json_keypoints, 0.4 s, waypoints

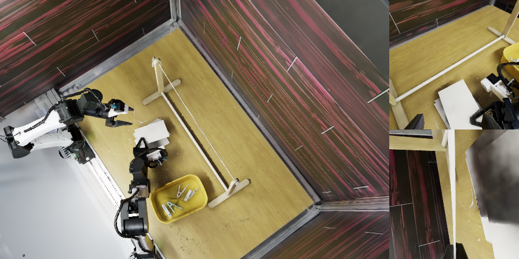R 258 125 74, 52 80 -31, -16 -26 -95, 1. L 270 188 270, 68 -55 -48, -63 -78 1, 54. Camera 261 -276 1675, 13 19 -97, 82 -58 0
{"right": {"points": [195.5, 29.0, 110.4, 259.6, 127.4, 83.7, 256.2, 121.9, 63.5]}, "left": {"points": [188.0, 254.5, 327.7, 246.5, 159.3, 270.2, 293.0, 217.3, 269.6]}}

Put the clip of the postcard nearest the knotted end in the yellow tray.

{"right": {"points": [185.8, 29.0, 84.7, 253.3, 123.6, 53.4, 249.4, 118.0, 34.6]}, "left": {"points": [190.8, 263.7, 341.3, 249.2, 166.3, 287.5, 297.3, 223.4, 288.2]}}
